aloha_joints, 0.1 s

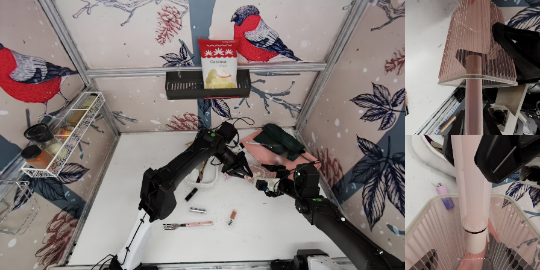R joints 0 60 27 3 -30 -79, 317 -221 160, 74 50 -45, 59 -16 79, 68. L joints -43 134 134 -68 52 -35, 288 -143 203, -36 -72 -59, -15 -58 80, 18. Camera -79 30 817, 70 0 -72, -2 -100 -2
[-0.745, 2.346, 2.345, -1.179, 0.901, -0.609, 0.20, 0.008, 1.055, 0.475, 0.049, -0.527, -1.387, 0.77]

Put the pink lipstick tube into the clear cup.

[-0.761, 2.430, 2.441, -1.204, 0.892, -0.616, 0.03, 0.008, 1.055, 0.475, 0.049, -0.527, -1.387, 0.57]
